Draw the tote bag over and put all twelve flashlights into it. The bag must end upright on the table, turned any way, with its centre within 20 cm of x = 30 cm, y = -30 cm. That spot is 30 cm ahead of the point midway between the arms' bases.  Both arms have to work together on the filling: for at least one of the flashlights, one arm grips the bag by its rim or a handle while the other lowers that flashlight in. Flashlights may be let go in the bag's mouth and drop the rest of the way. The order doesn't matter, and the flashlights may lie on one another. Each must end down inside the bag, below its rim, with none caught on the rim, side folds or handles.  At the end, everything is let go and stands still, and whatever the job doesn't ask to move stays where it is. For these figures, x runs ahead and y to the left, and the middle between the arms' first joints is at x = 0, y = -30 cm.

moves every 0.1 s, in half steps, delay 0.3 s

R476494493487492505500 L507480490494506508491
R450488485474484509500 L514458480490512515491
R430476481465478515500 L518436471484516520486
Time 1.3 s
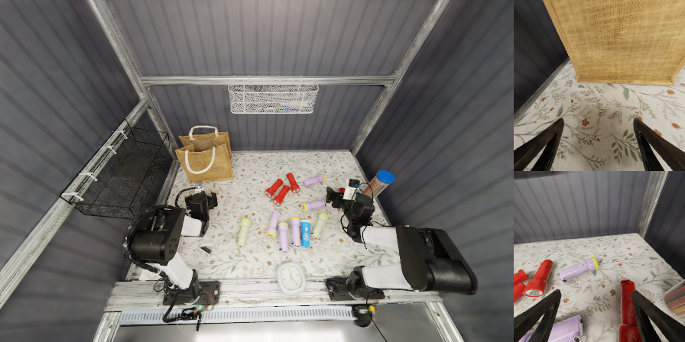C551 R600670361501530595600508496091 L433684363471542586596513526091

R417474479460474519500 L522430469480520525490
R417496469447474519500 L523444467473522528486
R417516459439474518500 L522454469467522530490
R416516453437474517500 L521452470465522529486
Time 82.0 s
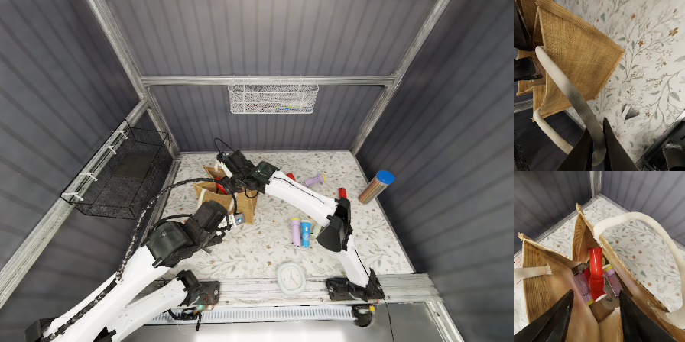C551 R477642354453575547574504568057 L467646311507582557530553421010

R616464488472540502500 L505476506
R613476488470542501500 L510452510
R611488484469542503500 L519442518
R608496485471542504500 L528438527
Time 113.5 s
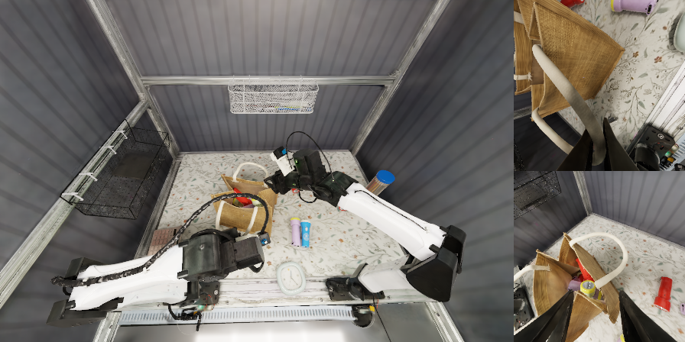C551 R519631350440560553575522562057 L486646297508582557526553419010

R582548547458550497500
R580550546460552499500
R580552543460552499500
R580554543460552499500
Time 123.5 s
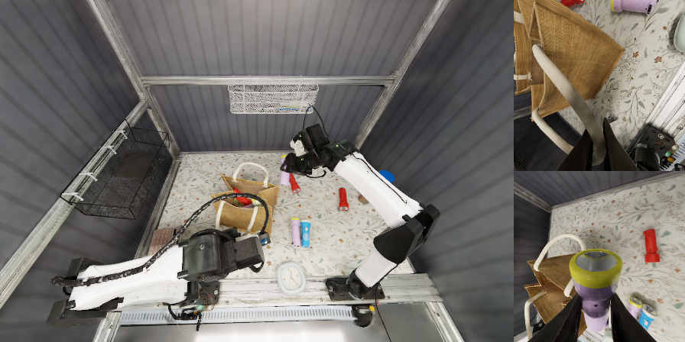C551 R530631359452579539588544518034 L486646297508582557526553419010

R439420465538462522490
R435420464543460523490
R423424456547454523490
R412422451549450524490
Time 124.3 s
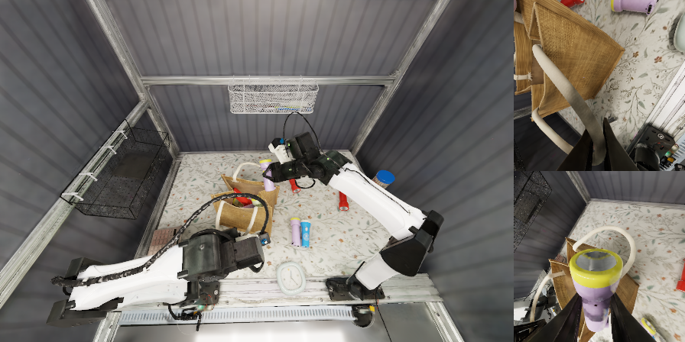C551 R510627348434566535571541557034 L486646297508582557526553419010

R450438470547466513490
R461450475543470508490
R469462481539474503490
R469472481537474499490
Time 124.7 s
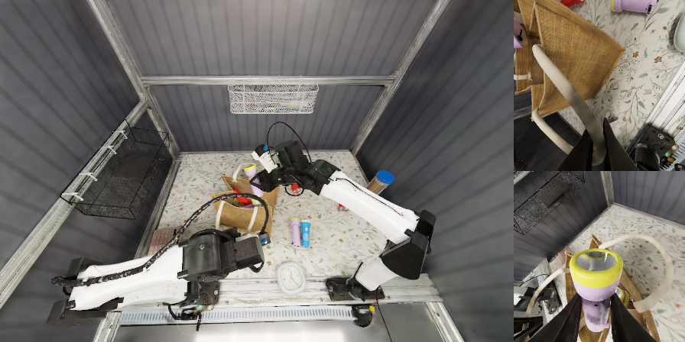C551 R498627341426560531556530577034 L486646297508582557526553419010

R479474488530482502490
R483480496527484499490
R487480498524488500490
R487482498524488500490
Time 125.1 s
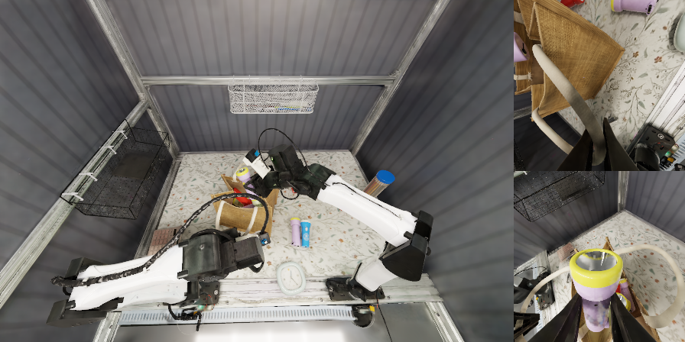C551 R494627338425559529548519586034 L486646297508582557526553419010

R486482495522488500490
R488482496522488500490
R488484496519488501490
R488486496519488501490
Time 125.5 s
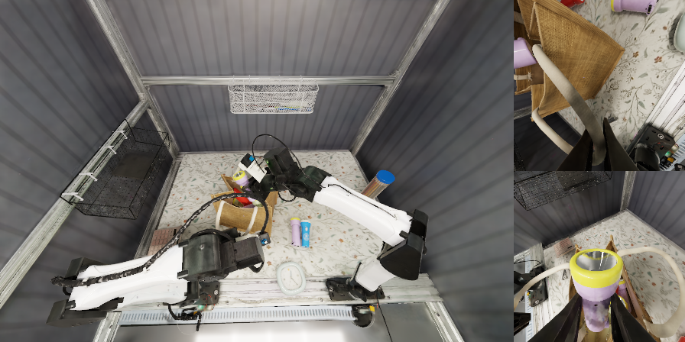C551 R492629337427561529545511589034 L486646297508582557526553419010

R491480496515490503490
R494474498514494505490
R497472500511496508490
R497470500511496508490
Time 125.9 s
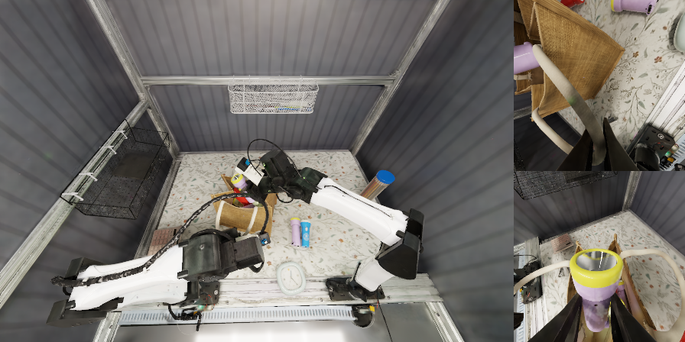C551 R491631336428563529542505591034 L486646297508582557526553419010

R497470500509496508490
R497470500509496508490
R497470500509496508490
R498472499508496510490
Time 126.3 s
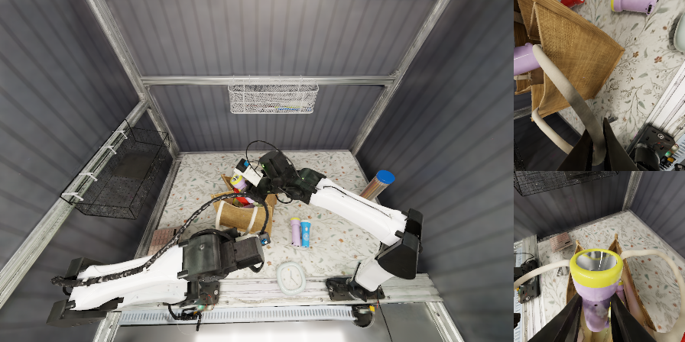C551 R491631336428563530541504591034 L486646297508582557526553419010

R500474497504496508490
R501478496503498507490
R502478497
R503484500
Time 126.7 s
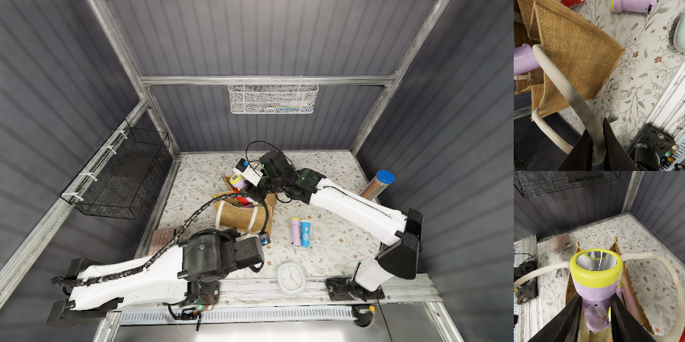C551 R490630336427561531540502592034 L486646297508582557526553419010

R502490501
hold
hold
hold
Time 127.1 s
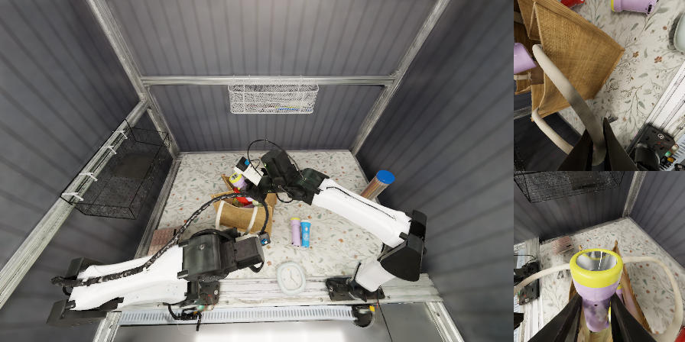C551 R490627336425559531539502592034 L486646297508582557526553419010

R492518497501498496490
R486532492505496493490
R487550494506496487490
R490566493509494484490
R494564498507496483490
R498556503508496486490
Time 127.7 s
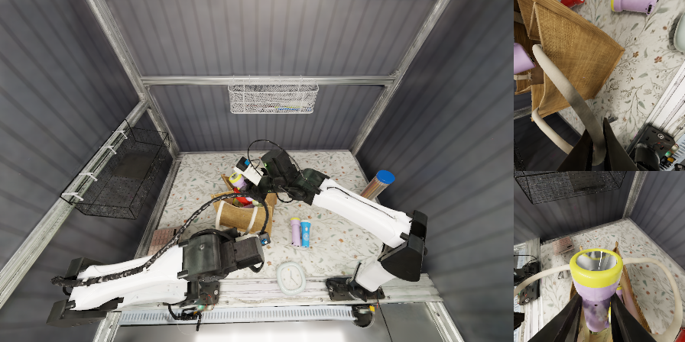C551 R490628335425559530538500593034 L486646297508582557526553419010

R498542506507498490490
R497542505504500491490
R497536505503500492524
R495530504502502494524
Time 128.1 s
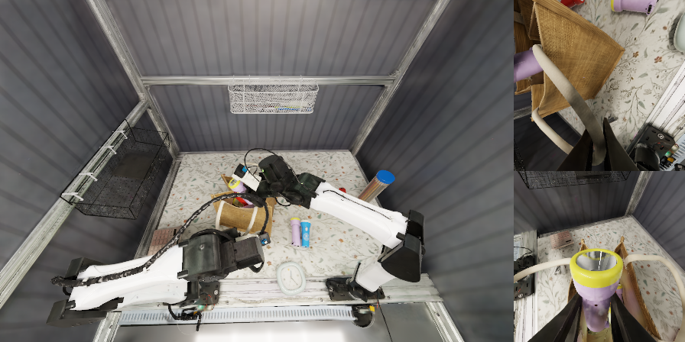C551 R489633334426561530535496594034 L486646297508582557526553419010

R496528502500502493522
R499534502499502492500
R500536500498502489500
R500536500497502491500
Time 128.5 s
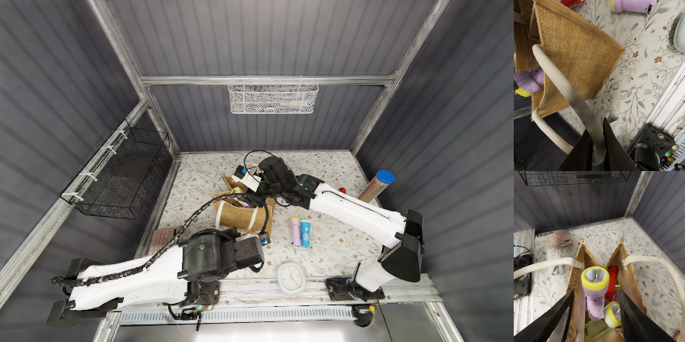C551 R489633335426560531535494594057 L486646297508582557526553419010

R524514514495508487500
R550492530491514484500
R570478544487520484500
R580464556486524485500
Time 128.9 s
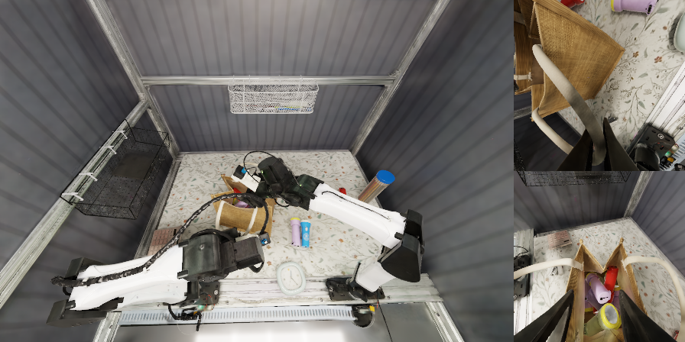C551 R489634335427561532535494593057 L486646297508582557526553419010

R585478557483526486500
R587496551478526482500
R586512545474528482500
R587516543470530484500
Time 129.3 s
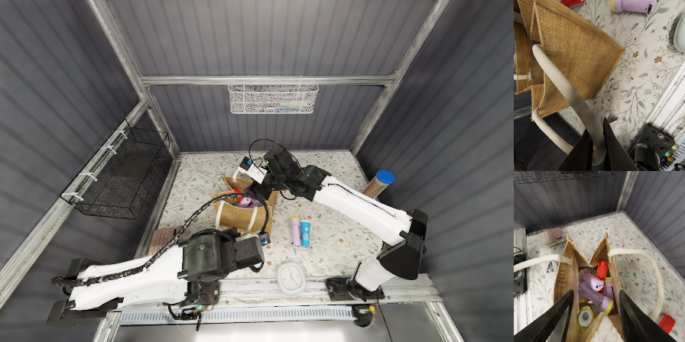C551 R498628342433565537544494590057 L486646297508582557526553419010

R588522542469532485500
R588524542469534485500
R583534541468534487500
R579540540468534487500
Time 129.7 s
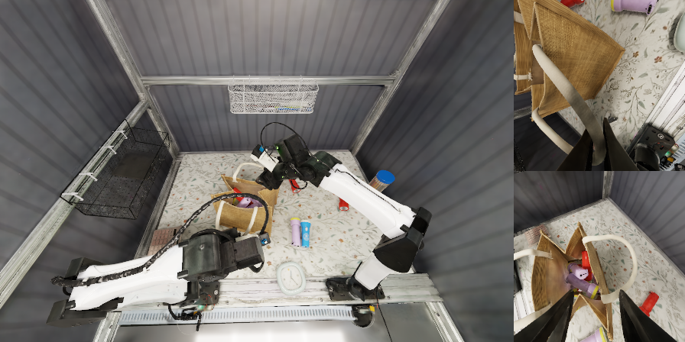C551 R510628351443573539556499583057 L486646297508582557526553419010

R575550540468534487500
R572554540470532487500
R567558540473532486500
R564560537473532486500
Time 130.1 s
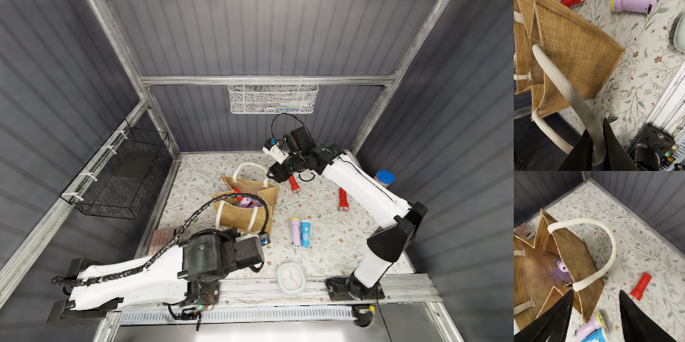C551 R521633359453580537568506573057 L486646297508582557526553419010

R561562538475530487500
R559562538478530487500
R559564538479530488500
R556564539482530487500
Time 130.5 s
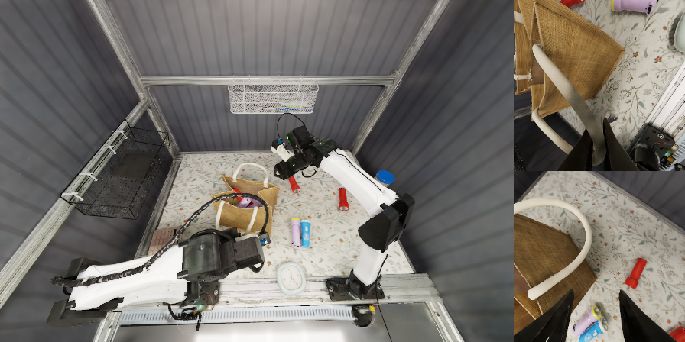C551 R530643366464587533578509562057 L486646297508582557526553419010

R553564539484530489500
R552564541484530489500
R551564543486528488500
R552564544486528488500
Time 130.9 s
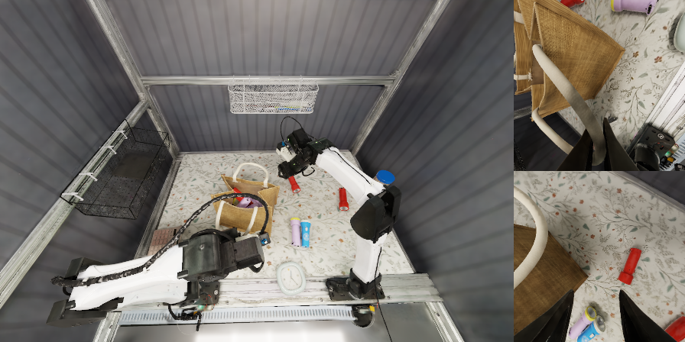C551 R537654372473592529585509551057 L486646297508582557526553419010

R552564544486528488500
R551562545486528488500
R549560541488526489500
R549554532486524488500
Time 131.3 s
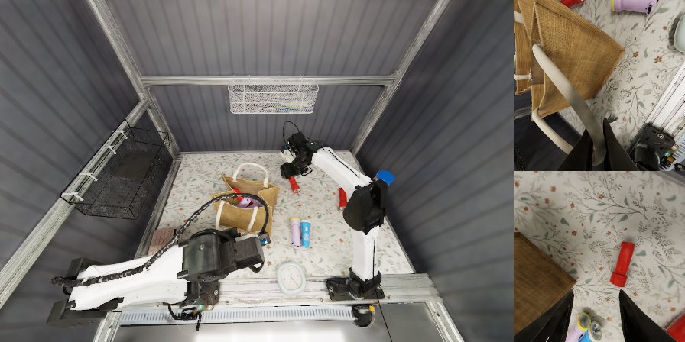C551 R543665378482595526591506541057 L486646297508582557526553419010

R543546523487522491500
R532528513490516493500
R530522506490514493500
R529520503490514493500
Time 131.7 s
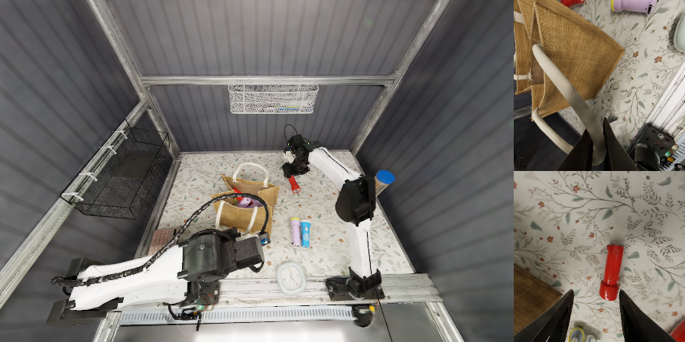C551 R547675385488596524595504532057 L486646297508582557526553419010

R530522506490514493500
R532526503487514494500
R532526503487512494500
R530522502489512495500
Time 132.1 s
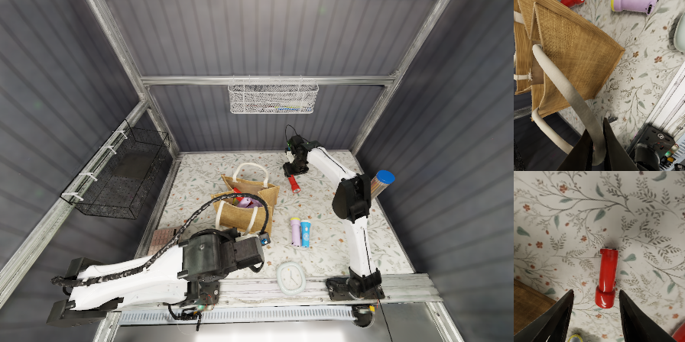C551 R549677387491597524596502528057 L486646297508582557526553419010

R530520499490512493500
R528520498490510493500
R524514497490510493500
R522512496491508496500
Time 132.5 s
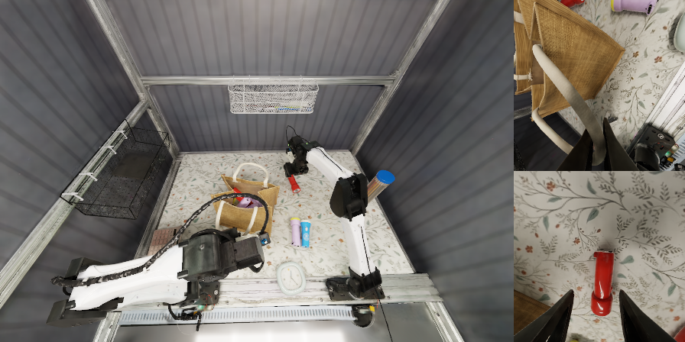C551 R551680389493597522597502525057 L486646297508582557526553419010

R522508493491508496500
R521508490491508496500
R521508490491508496500
R521508490492508497500
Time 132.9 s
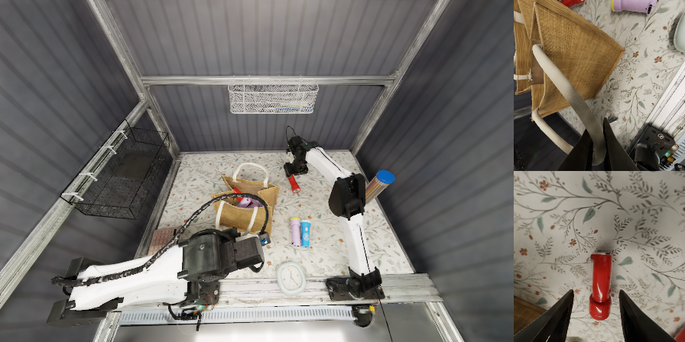C551 R551681390494597522597501524057 L486646297508582557526553419010

R520508492492506497500
R513506495494504498500
R506504495
R498502496
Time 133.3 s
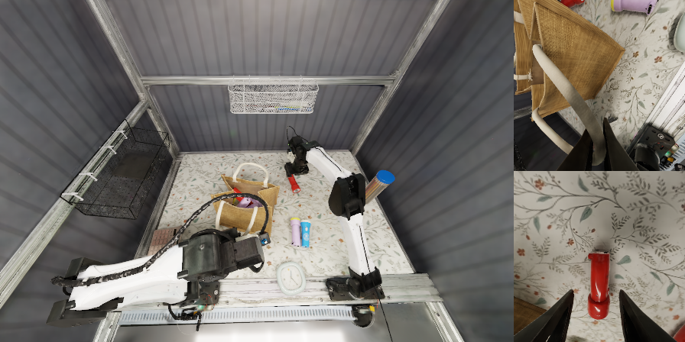C551 R553681390495598520598501522057 L486646297508582557526553419010

R497498498
R496498499
R497498500
R497498500
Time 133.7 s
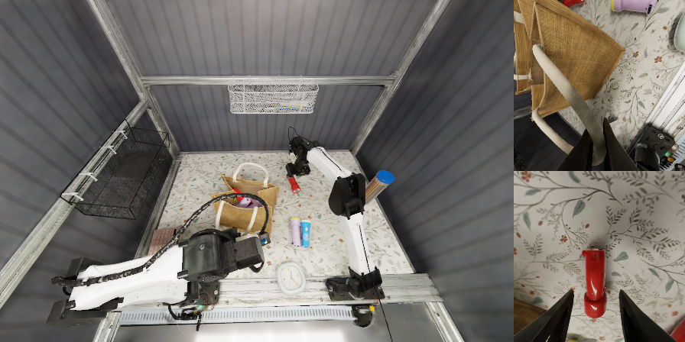C551 R554682389496598518598500521057 L486646297508582557526553419010

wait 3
R494520501
R490540500
R490560500
R493570503
R493564507
R490558510
R489544516
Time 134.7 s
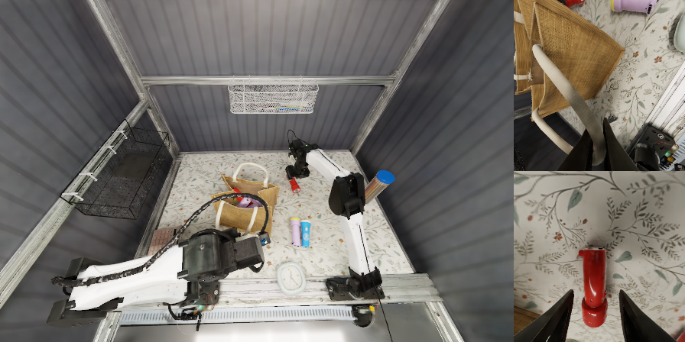C551 R554689388497599516598500521057 L486646297508582557526553419010

R487538518
R490530515
R492522509
R492510509504500501460
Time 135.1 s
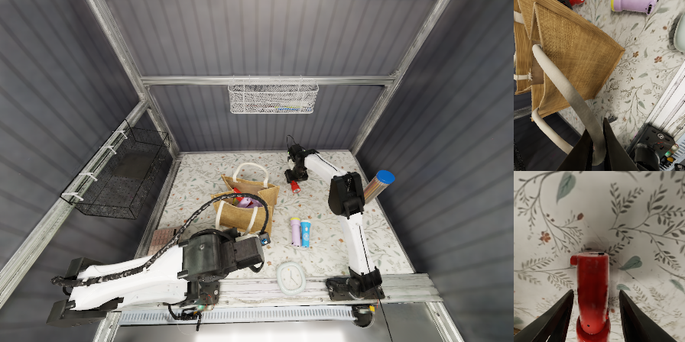C551 R554695389496598517598500521057 L486646297508582557526553419010

R492506509504500501460
R493506507503500500461
R493506507502500501465
R493506507502500501465
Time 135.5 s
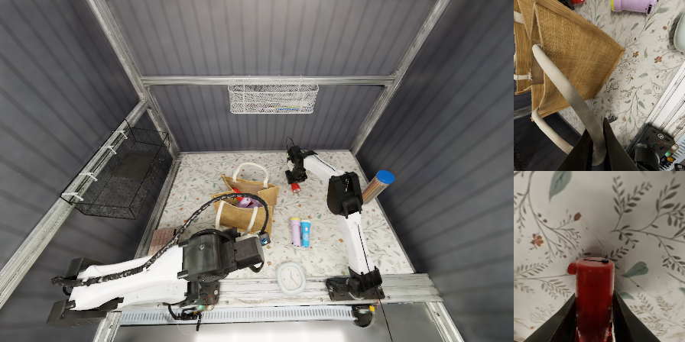C551 R554697389496598517598500520035 L486646297508582557526553419010

R493506507502500501465
R484462501506496502490
R476416493509492504490
R460378480518482510490
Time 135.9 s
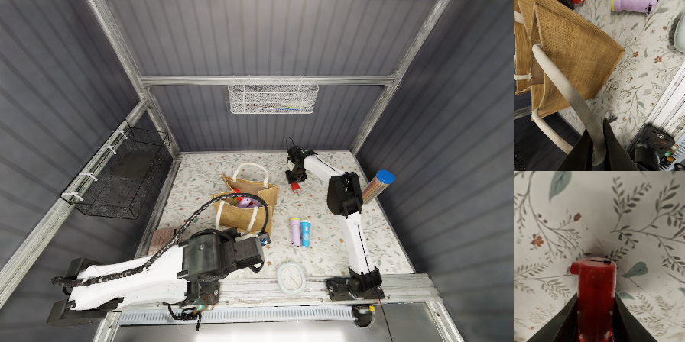C551 R554697389496598517598500520035 L486646297508582557526553419010

R450340470524476514490
R462352474524480514490
R456352472527474517490
R451368461529470518490
